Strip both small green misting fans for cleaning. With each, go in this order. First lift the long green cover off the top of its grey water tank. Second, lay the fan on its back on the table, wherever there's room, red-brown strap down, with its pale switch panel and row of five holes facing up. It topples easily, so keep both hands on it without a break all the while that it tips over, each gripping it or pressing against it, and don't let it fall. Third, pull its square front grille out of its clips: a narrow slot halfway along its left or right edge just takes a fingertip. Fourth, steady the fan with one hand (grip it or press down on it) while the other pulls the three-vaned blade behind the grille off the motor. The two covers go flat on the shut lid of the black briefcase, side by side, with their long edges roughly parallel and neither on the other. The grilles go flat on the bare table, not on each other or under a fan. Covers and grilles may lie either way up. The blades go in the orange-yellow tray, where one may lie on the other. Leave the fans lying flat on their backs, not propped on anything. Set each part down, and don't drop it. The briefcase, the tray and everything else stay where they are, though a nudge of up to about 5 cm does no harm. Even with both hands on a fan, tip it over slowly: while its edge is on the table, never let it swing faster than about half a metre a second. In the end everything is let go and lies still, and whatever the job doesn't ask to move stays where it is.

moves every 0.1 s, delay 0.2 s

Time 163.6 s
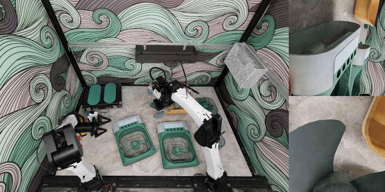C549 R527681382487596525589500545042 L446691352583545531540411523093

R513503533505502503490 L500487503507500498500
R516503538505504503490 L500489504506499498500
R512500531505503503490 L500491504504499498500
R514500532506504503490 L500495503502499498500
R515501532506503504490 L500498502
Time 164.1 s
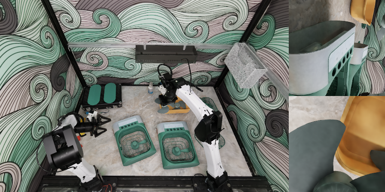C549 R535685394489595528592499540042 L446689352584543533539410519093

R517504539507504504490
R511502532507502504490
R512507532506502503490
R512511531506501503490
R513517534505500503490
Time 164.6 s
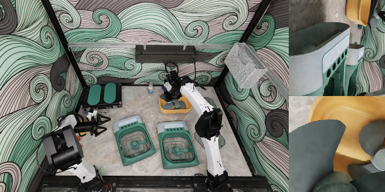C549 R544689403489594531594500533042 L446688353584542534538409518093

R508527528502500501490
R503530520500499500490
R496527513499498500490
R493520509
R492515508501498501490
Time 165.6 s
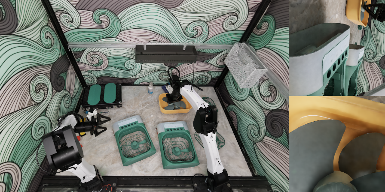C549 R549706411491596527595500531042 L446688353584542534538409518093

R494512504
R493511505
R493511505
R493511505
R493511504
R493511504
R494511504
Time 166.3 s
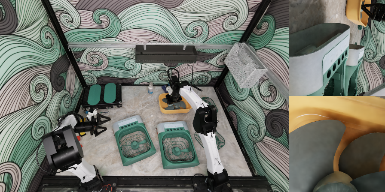C549 R549708411491596526595500531042 L446688353584542534538409518093

R494510503
R495509502
R495507501
R496506499
R497505496497499500490
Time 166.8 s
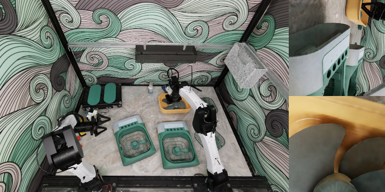C549 R548709413491595529595500532042 L446688353584542534538409518093

R498505493496500500490
R499505491495500500490
R500504490495500500490
R500504490495500499490
R500504490495500500490
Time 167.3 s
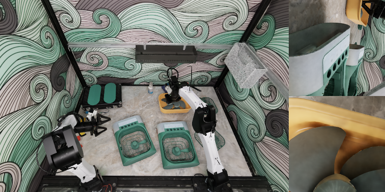C549 R548710414490595530594499533042 L446688353584542534538409518093

R500504491495500500490
R500503492496500500490
R500503492496500500490
R500503492496500500490
R500503492496500500490
R500503492496500500525
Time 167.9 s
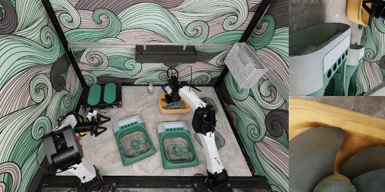C549 R547710414490595530594500533042 L446688353584542534538409518093

R500503492497500500525
R501500496499500499518
R506496503
R507496503
R507496503
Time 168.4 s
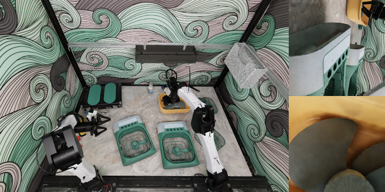C549 R546712411489596525594502535066 L446688353584542534538409518093

R507481503504502499500
R507466503505502500500
R507451503508502501500
R507437503511502502500
R508423505516502502500
R507422513519503503500
R507427517520503502500
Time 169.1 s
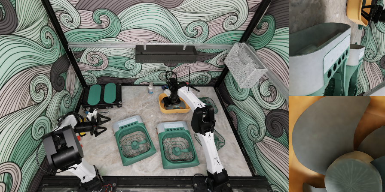C549 R546711406489598517594505535066 L446688353584542534538409518093

R508426514520503502500
R510424509519503502500
R510427510519503502500
R511418508520503502500
R510429511520503502500
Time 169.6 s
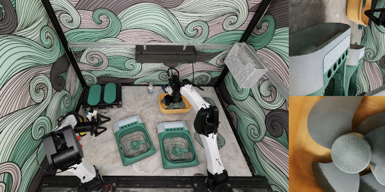C549 R547700403487597521594505535066 L446688353584542534538409518093

R509440512518503501500
R509448515517503501500
R508452517517503501500
R508453518517503501500
R508452519518503501500
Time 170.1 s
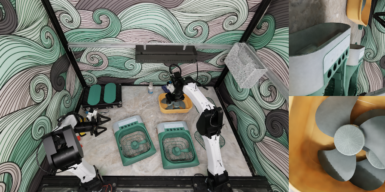C549 R547694401486597522593505535066 L446688353584542534538409518093

R507454519517503501500
R505459516515503501500
R504471513511502500500
R504487508506502500500
R503500504
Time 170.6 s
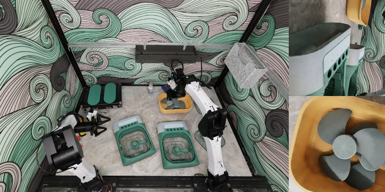C549 R547682405485592535594502535066 L446688353584542534538409518093

R502506501
R501507499
R500507498
R500507498
R500506498
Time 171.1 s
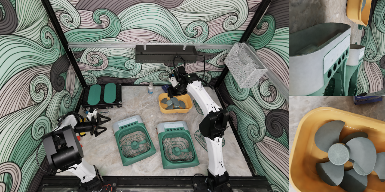C549 R548681406485591538594501533066 L446688353584542534538409518093

R500504498
R500503499
hold
hold
hold
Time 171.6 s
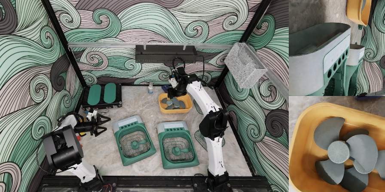C549 R549682406486592537594501533066 L446688353584542534538409518093

hold
hold
hold
hold
hold
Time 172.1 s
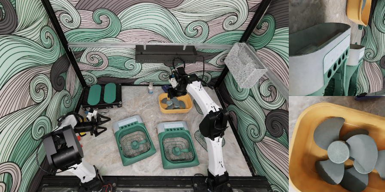C549 R549682406486592537594501533066 L446688353584542534538409518093

hold
hold
hold
hold
hold
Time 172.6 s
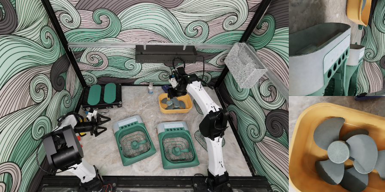C549 R549682406486592537594501533066 L446688353584542534538409518093

done
